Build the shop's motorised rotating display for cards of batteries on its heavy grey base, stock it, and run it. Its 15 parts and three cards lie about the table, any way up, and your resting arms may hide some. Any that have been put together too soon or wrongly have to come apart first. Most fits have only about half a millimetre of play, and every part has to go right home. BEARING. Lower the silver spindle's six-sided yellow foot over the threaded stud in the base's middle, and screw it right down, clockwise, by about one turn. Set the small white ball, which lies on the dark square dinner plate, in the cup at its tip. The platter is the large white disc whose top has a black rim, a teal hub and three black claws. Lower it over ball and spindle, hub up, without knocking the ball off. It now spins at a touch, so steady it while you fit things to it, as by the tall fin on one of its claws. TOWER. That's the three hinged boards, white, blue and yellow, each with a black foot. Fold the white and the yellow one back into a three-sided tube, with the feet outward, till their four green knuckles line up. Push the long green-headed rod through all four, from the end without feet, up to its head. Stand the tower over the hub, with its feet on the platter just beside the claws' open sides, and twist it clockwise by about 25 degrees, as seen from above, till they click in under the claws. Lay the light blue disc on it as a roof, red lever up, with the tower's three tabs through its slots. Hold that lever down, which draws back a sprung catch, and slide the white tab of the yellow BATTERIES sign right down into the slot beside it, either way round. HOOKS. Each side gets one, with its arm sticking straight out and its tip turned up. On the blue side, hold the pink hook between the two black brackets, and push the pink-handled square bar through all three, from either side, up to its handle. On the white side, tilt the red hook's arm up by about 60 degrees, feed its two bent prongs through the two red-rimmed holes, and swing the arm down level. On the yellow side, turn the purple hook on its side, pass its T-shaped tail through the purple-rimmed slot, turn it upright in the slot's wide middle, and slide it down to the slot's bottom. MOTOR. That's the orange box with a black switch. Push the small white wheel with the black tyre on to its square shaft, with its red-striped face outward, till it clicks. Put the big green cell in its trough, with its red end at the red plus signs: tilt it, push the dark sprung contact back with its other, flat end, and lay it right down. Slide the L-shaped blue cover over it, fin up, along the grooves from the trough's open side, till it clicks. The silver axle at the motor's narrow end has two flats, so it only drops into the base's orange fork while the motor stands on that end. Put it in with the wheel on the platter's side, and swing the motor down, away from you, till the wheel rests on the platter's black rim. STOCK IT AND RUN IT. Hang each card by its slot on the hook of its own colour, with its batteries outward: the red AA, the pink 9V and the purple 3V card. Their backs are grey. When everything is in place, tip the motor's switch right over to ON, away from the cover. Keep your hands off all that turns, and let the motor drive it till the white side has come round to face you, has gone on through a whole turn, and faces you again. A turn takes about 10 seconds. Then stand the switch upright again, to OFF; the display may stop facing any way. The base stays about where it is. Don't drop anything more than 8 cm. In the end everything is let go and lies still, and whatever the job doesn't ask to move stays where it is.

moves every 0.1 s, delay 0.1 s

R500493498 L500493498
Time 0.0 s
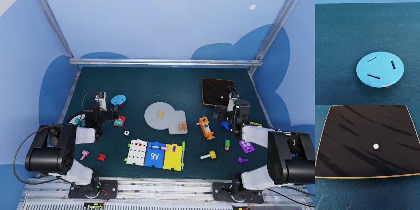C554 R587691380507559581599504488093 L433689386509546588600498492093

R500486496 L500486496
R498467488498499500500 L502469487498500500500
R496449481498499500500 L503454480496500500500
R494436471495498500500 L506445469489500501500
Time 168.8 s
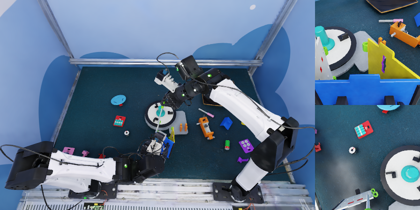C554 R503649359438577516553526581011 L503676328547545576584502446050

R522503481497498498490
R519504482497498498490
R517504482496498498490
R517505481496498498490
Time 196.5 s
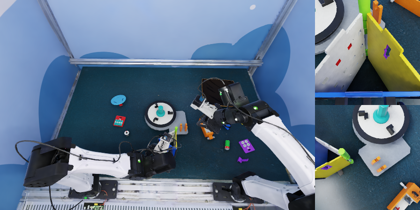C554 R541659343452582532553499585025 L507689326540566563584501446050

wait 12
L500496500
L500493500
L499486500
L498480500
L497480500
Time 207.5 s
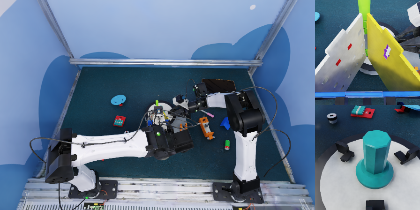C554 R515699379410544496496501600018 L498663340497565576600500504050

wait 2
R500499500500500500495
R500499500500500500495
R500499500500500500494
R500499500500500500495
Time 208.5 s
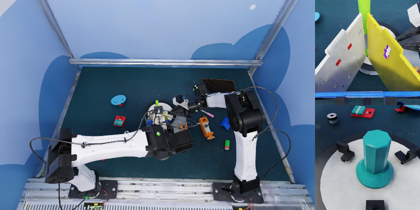C554 R515699378410544496496501600008 L498663340497565576600500504050

hold
R500499501500500501495
R500499501500500501495
R500499500500500501495
R500499500500500501495
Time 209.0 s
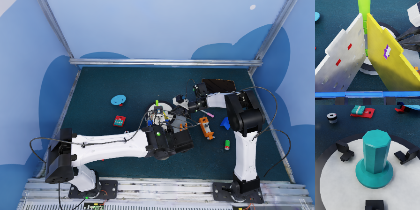C554 R515699379410544496496501600006 L498663340497565576600500504050

R500499500500500501495
R500499500500500500507
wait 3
L501500503
L501500507
L502500516
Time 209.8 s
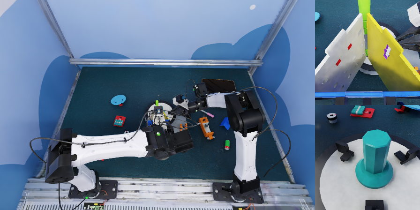C554 R515699379410544496496501600006 L498663340497565576600500504050

L502499524
L504499532
L508499535499503500490
L511498537498504499490
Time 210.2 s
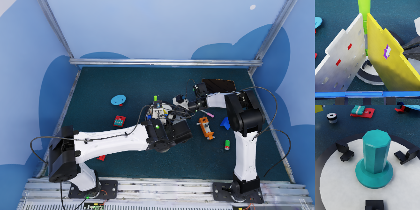C554 R515699379410544497496501600006 L496663348494564576600502507050

L512498538498505499490
L513497535499505498490
L513497531499505498490
L513497526499505497490
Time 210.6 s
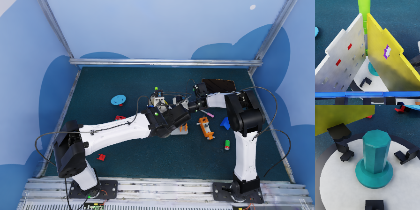C554 R515699379410544497496501600006 L497663360493565576600503507050

L512496517499505497490
L511496514500504497490
L510496513500504497490
L510497514500503497490
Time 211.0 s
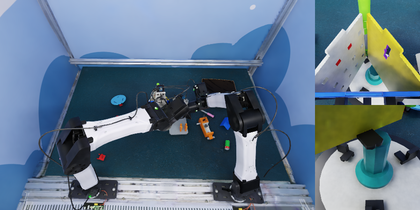C554 R515699379410544497496501600006 L499663365494565576600503505050

L508497514500503497490
L509496512500503497490
L509495509500503496490
L509495510500502496490
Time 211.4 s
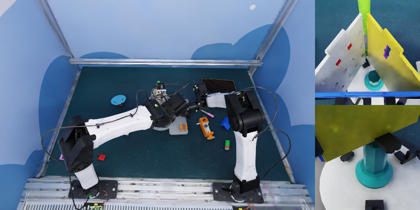C554 R515699379410544497496501600006 L499664368494565575600504504050

L509496511500502496490
L508496510500502496490
L508497507500502497490
L508496504500502496490
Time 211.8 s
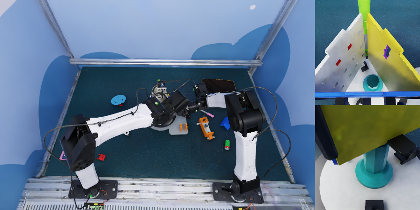C554 R515699379410544497496501600006 L500664370494565575600504504050

L508496503500502496490
L507496503500502496490
L507496503500502496490
L506496503501502497490
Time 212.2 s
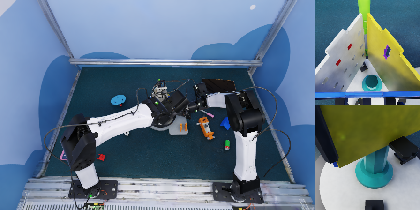C554 R515699379410544497496501600006 L500664371495566575600503504050

L504496502
L502498501
hold
hold
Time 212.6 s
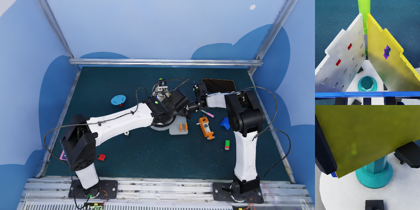C554 R515699379410544497496501600006 L502663371498565576600501502050

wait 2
L499501499
L499503499
L499510499500501500490
L498516499
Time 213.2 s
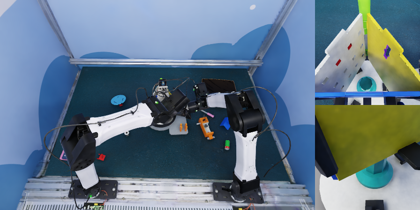C554 R515699379410544497496501600006 L502663372498565576600500502050

L497522498
L498520498
L499517499
L500515499
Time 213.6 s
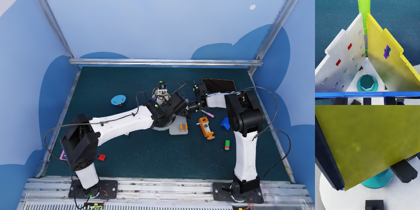C554 R515699379410544497496501600006 L502668371499565576600501501050

L500515499
L499515499
L499516499
L499517498
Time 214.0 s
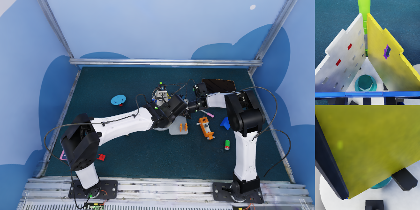C554 R515699379410544497496501600006 L502670372500565576600499501050

L499517498
L498515498
L498513498498501502490
L498512498498501502490
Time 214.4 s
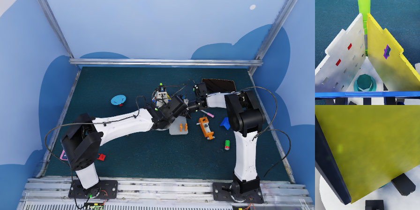C554 R515699379410544497496501600006 L502672372500564577600499501050

L498511498
L497511497498500502490
L498509498
L499507498
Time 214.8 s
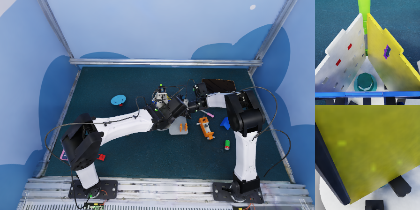C554 R515699379410544497496501600006 L502673371500565576600499501050

L499504499
hold
hold
hold
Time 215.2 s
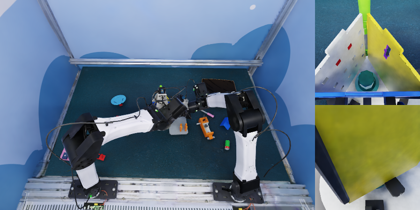C554 R515699379410544497496501600006 L502675371499566575600501500050

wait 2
L500501500
L501503499
L501506498
L502508498
L502509498
L503506499
L502506500
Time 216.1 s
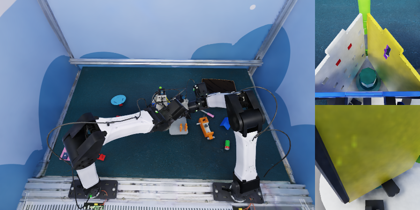C554 R515699379410544497496501600006 L501677371499566575600502501050

L502506500
L502506500
L502506500
L501508499
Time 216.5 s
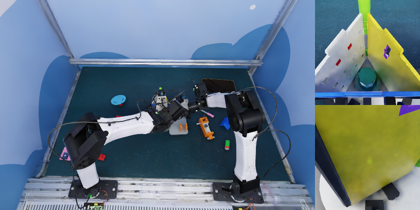C554 R515699379410544497496501600006 L501679371499566575600500501050

L501507499
L501506499
L501504499
L501504499
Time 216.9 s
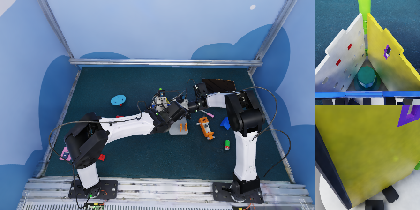C554 R515699379410544497496501600006 L501680371499566575600500501050

L501503499
L501503499
L501503499
L500503499
L500503499
L500503499
L500503499
L500503499
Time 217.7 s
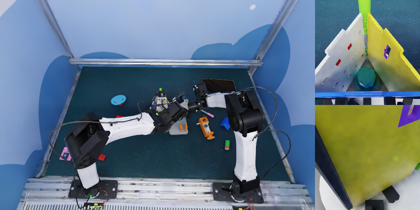C554 R515699379410544497496500600006 L501680371499565576600500501050

L500503499
L500503499
L500503499
L500503499
L500502499
L500502499
L498503501500501501490
L497503502500502501490
L496503502499506501490
L496503502499510500490
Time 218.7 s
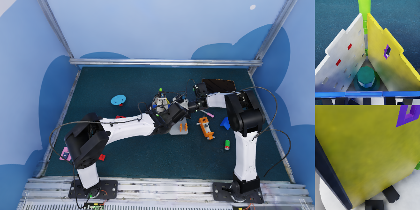C554 R515699379410544497496500600006 L502680371499564577600500501050

L495503503498513500490
L495503504498515502490
L495503504498517503490
L495503504498518503490
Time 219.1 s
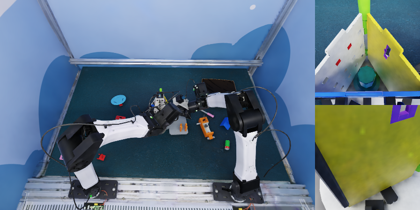C554 R515699379410544497496500600006 L500680371507563577600498492050

L495503504498519503490
L496504504498519503490
L496504504499519503490
L495504503499519503490
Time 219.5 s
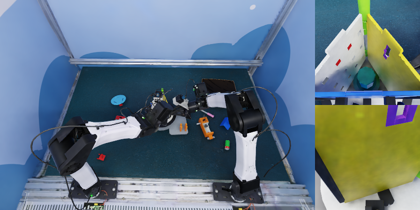C554 R515699379410544496496501600006 L499680371518564575597498478050

L495504503499518503490
L495504503499518503490
L495504503499518503490
L495504503499519503490
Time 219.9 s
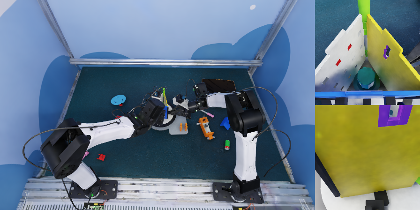C554 R515699379410544497497501600007 L498680372529564571593498463050

L495504502499518503490
L495504502499518503490
L496505501499515503490
L496504501499513503490
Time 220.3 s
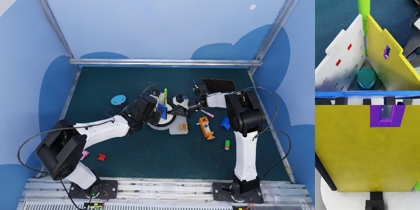C554 R515699379410544497497501600007 L497680373539564566587499450050

L498505499499510503490
L498505498500509503490
L498505498500507504490
L498505497500506504490
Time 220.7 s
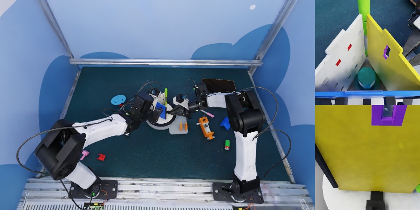C554 R515699379410544497497502600007 L497680374543564564584498446050

L498505497499506504490
L498505497499506504490
L498505497499506504490
L498505497499506504490
R499501499501499501507 L498505497499506504490
L498505497499505504490
L499505497499505504490
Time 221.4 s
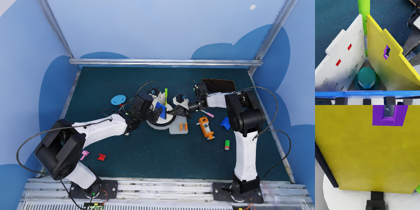C554 R515699379410544497497501600007 L497680374544564563583498445050

L498505497499505504490
L498504497499505504490
L498505497499505504490
L498505497499505504490
L498505497499505504490
L498505497499504503490
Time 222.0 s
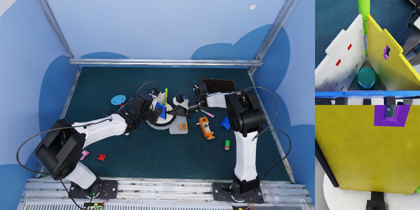C554 R515699379410544497497501600007 L497680374544564563583498444050

L498504497499504503490
L498504497499504503490
L499504497499504503490
L500504497499503503490
L501503497500503502490
L502502497
L502502497500502501514
L502501498500501500509
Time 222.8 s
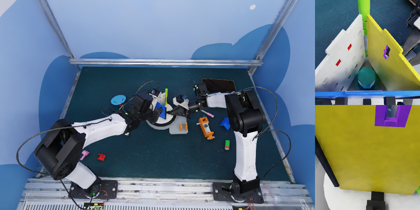C554 R515699379410544497496501600008 L497680374544564563583498444051

L501500499500500500516
L502490502502499498508
R500500500 L502482503504499497505
L501480501504499497500
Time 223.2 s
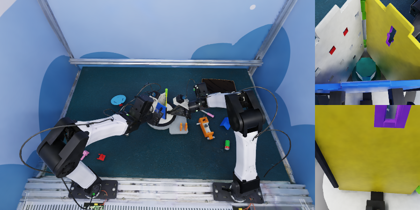C554 R515699379410543497496499600007 L496685373543567560582499443067

R502500501498501500514 L498475496504500497500
R503500501499501499509 L494470490504500497500
R504502502499502498512 L491462485505500497500
R507505504498503495506 L489457482505499496500
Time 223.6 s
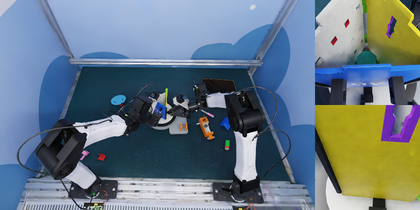C554 R514698378408540495494499600019 L495684371542568560582499443067

R510506505498504494500 L492461485505499496500
R513506505498504494500 L494470487504500497500
R519503506497504494500 L496479493503499498500
R523501506497504494500 L498482496503499498500
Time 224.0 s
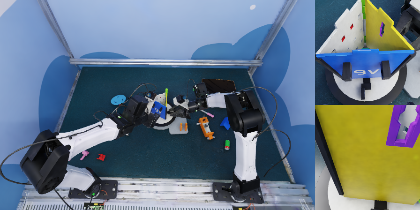C554 R514697377408539494493498600024 L492677367544567560582498443067

R523500507497505493500 L500481498503499497500
R523500506497505493500 L501479500504499497500
R521500505497504493500 L501478501505499496500
R519498505498504493500 L502478501505499496500
